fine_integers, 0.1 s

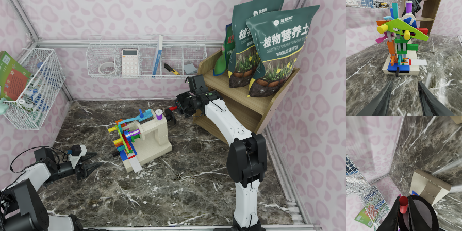R 487 -66 211, 47 56 -68, -60 -36 -71, 16. L 272 270 130, 51 -80 -30, -84 -54 -1, 49. Camera -122 -55 879, 64 0 -77, -1 -100 -1
48681,-6592,21124,-20883,10485,-2363,1583,27199,26950,13000,18928,-10498,13904,4920

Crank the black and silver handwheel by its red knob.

46815,-7657,22080,-20978,10884,-1854,900,27197,26939,13027,18900,-10489,13921,4988
